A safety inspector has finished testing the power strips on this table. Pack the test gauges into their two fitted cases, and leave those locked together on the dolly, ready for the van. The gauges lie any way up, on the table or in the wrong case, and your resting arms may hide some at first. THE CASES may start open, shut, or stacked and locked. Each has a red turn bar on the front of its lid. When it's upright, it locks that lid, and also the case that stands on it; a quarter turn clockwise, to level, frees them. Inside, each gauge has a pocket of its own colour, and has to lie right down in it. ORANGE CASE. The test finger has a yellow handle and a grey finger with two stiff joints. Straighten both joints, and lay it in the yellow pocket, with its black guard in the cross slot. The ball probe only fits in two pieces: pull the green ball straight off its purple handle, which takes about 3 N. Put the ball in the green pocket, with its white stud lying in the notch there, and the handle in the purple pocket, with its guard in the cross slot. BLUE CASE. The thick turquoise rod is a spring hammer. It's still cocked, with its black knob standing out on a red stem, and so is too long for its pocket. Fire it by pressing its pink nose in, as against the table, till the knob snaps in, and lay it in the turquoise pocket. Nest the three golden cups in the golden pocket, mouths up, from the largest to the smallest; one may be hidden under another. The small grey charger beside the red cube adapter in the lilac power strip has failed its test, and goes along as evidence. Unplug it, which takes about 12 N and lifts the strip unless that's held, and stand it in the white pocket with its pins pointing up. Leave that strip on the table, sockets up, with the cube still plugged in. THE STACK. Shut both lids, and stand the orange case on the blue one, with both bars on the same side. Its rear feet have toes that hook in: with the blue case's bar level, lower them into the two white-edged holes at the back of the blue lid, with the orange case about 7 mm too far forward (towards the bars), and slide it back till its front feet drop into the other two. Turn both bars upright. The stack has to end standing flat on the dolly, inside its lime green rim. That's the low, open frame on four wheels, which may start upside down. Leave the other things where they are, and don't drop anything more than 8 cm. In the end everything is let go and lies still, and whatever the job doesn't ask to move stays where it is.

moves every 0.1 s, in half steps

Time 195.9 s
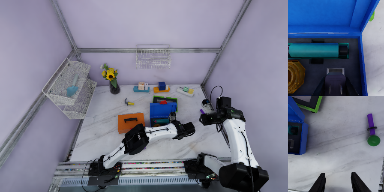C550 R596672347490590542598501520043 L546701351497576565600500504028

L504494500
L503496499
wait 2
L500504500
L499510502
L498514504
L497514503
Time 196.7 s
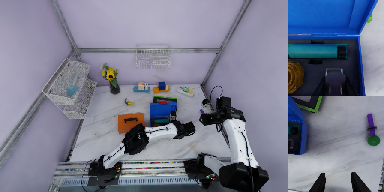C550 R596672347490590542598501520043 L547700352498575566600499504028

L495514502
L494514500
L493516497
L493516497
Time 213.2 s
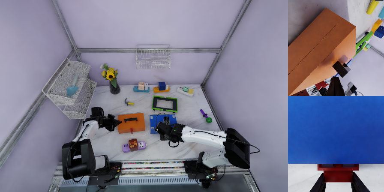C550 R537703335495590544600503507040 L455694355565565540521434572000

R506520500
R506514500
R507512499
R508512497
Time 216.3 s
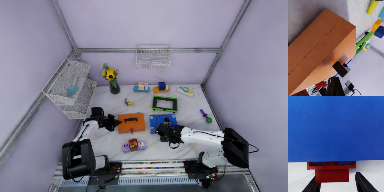C550 R539706333498591542600500506055 L455694355565565540521434572000

R490416477507502505500
R465412479507500503495
R448424490506502500495
R435454501506504496480
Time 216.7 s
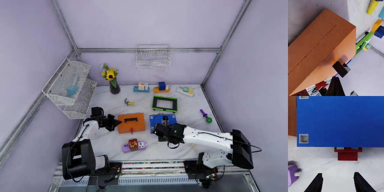C550 R530692331492589545600505508047 L455694355565565540521434572000

R430480508505504493483
R426492511507502494491
R446494510506502496500
R438488514510502497482
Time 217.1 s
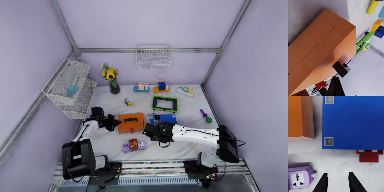C550 R519691331494588546600503509031 L455694355565565540521434572000

R431486515510502497482
R413484517512500498490
R435490512509500499500
R438490514509500499483
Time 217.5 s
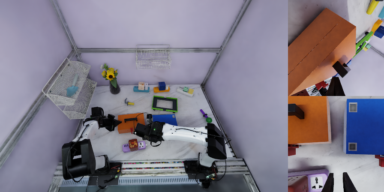C550 R507689333492587549599504510011 L455694355565565540521434572000

R434490514510500497483
R415488517510500497495
R433494511510500497500
R440496510509500495500
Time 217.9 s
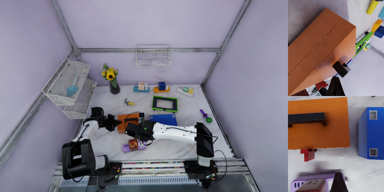C550 R495687335490585551599505511000 L455694355565565540521434572000

R437494511510500496500
R421494513510500496500
R440500510508500497500
R454508507507500494500
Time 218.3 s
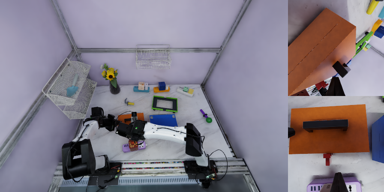C550 R483686336489583554599505513000 L455694355565565540521434572000

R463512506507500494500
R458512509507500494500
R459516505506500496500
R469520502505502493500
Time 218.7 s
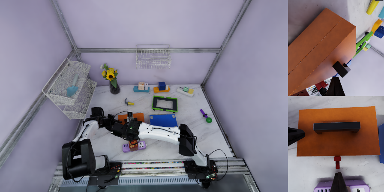C550 R477687337489583555599505513000 L455694355565565540521434572000

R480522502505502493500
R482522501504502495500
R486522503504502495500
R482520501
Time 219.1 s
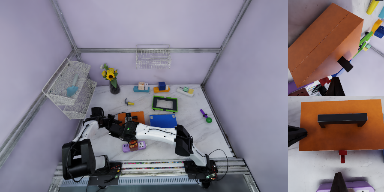C550 R475689337490583555599503513000 L455694355565565540521434572000

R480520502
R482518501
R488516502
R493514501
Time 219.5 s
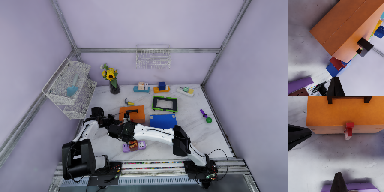C550 R472690337490583555599504513000 L455694355565565540521434572000

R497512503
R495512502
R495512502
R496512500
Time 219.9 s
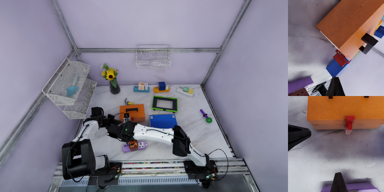C550 R472690337490583556599503513000 L455694355565565540521434572000

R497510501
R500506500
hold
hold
